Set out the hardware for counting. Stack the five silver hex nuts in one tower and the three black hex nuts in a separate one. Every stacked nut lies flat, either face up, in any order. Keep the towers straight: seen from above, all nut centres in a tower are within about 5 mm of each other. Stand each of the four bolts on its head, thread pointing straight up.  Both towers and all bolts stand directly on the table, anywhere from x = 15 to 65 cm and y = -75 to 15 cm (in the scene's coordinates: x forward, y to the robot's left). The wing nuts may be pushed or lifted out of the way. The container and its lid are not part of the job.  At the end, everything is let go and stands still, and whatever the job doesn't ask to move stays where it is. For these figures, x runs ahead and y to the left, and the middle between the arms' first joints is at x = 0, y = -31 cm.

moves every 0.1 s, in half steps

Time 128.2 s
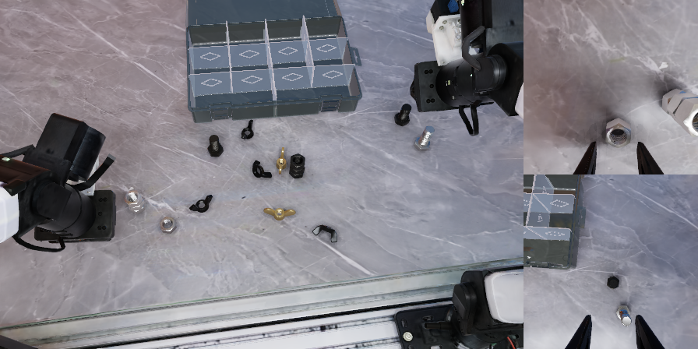C561 R566645366493582557599500513040 L440671321498596526600500504039

L502514512
L503516510
L503516510
L503508510
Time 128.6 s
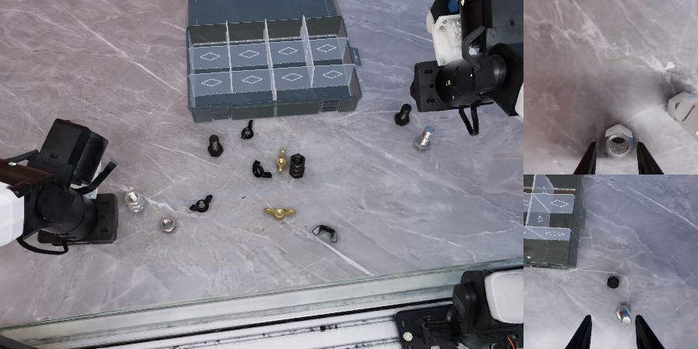C561 R566645366493582557599500513040 L440674321498597526600501504039

L503504510
L503498510
L503498510
L501498508
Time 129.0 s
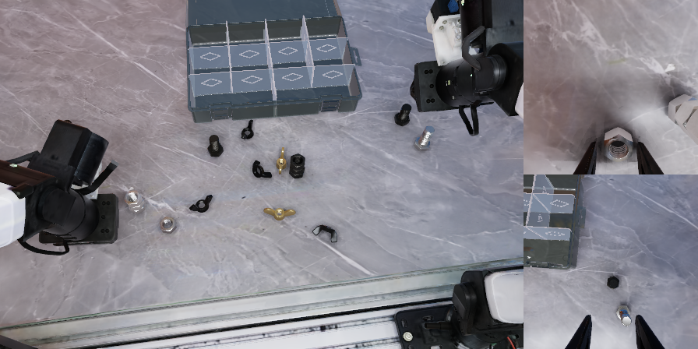C561 R566645366493582557599500513040 L440675321498596527600500504039

L501498508
L501498506
L501500504
hold
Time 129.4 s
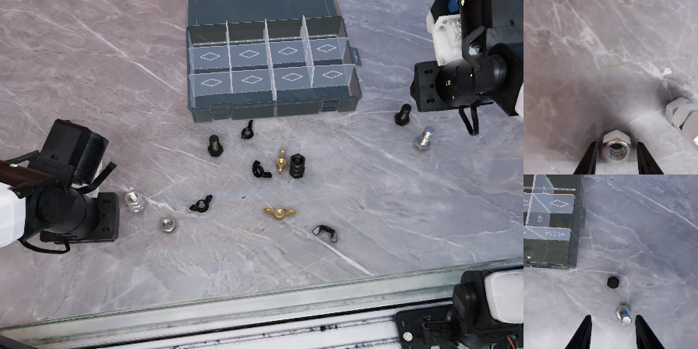C561 R566645366493582557599500513040 L440674322499596528600500504039

hold
hold
hold
L498500500500500500495
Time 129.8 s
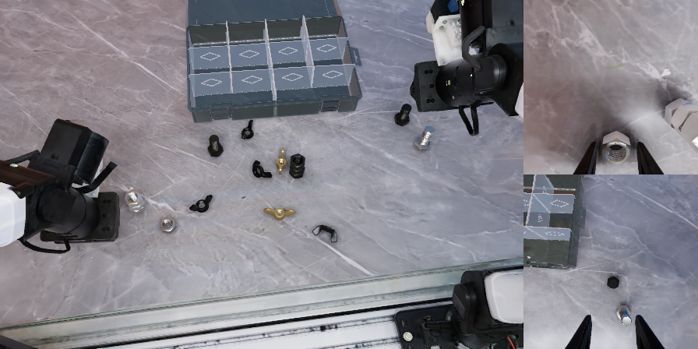C561 R566645366493582557599500513040 L440675322499596528600500504039

L500500500500500500495
L500500500500500500492
L500500500500500500492
L500500500500500500492
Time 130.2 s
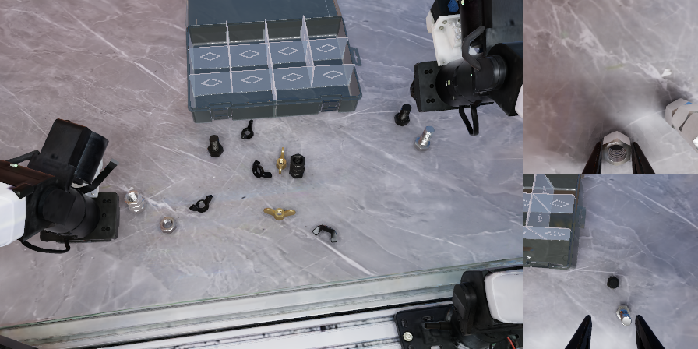C561 R566645366493582557599500513040 L440675322499596528600500504028

L500500500500500500492
L500500500500500500492
L500500500500500500492
L500500500500500500495
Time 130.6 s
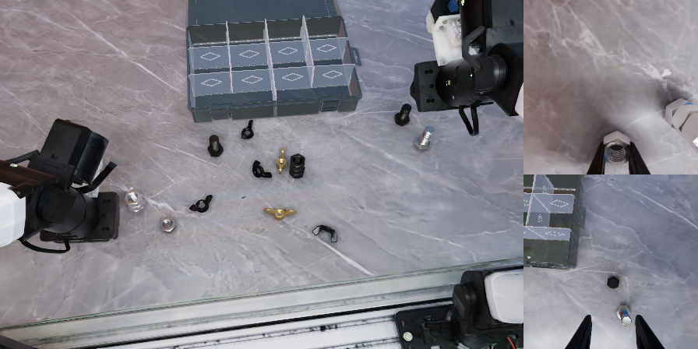C561 R566645366493582557599500513040 L440675322499596528600500504023

L500500500500500500495
L500474500500500500506
L500446500
L511408506500508500500
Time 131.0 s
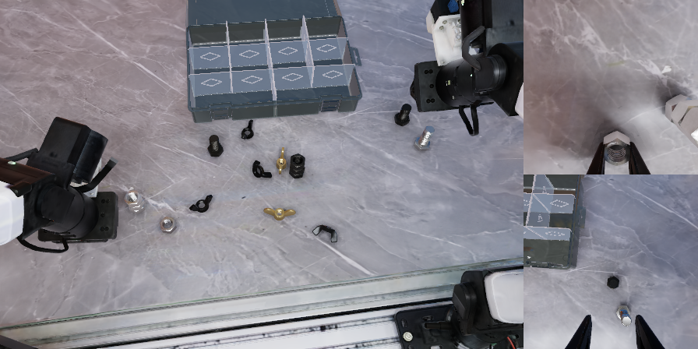C561 R566645366493582557599500513040 L440672322499596527600500504023

L522378515502514498500
L547384526500520498500
L567406525496524499500
L561466512490522501500
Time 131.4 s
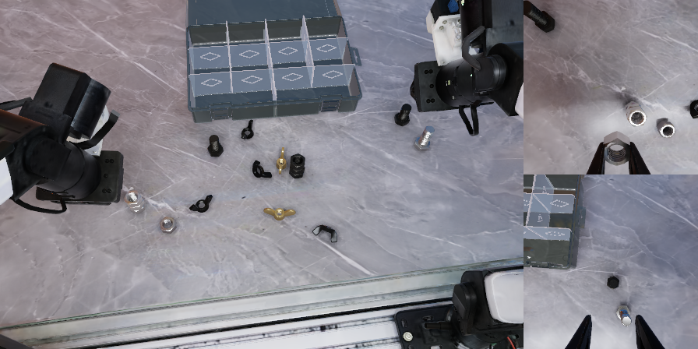C561 R566645366493582557599500513040 L448655330502595532600499495023

L542508504490516503500
L523530495490510501500
L520524501496508499500
L520518503498506498500
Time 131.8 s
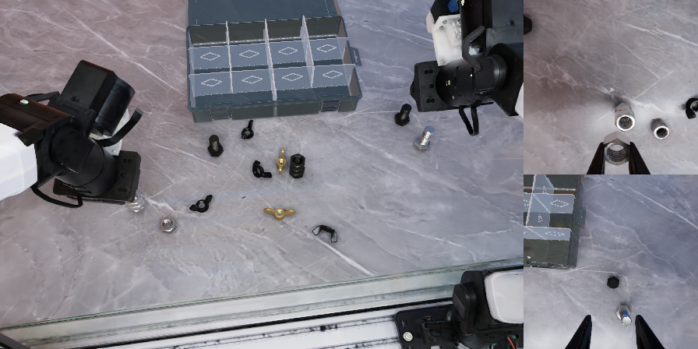C561 R566645366493582557599500513040 L451658330501596527599502490023

L520516505501506496500
L516516504501504496500
L514516502501504496500
L512516502501504496500
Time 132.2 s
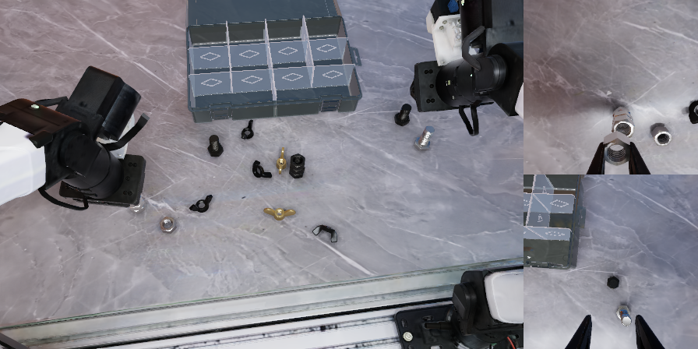C561 R566645366493582557599500513040 L451661330501596527599502489023

L514516502501504496500
L514512502501504496500
L514508502501504496500
L512502500503504496500
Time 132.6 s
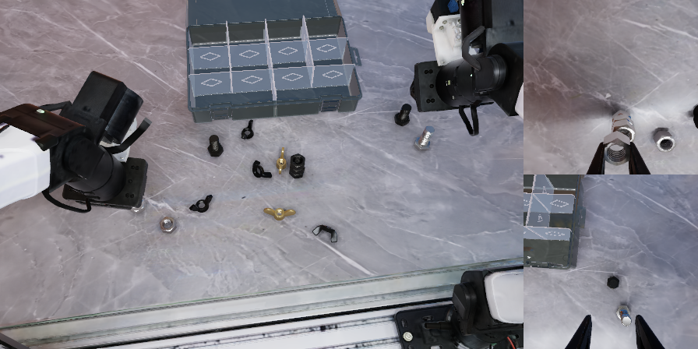C561 R566645366493582557599500513040 L451663331501596527599502489023

L512500500501504496500
L510498497
L510496499
L510496499
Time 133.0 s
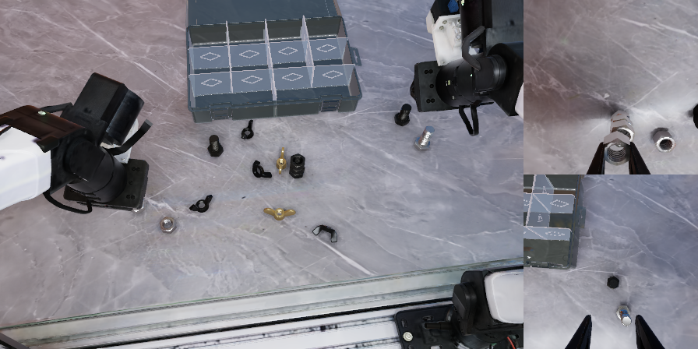C561 R566645366493582557599500513040 L452664330502596527599501488023

L508496499
L506496501
L504496503
L502496502
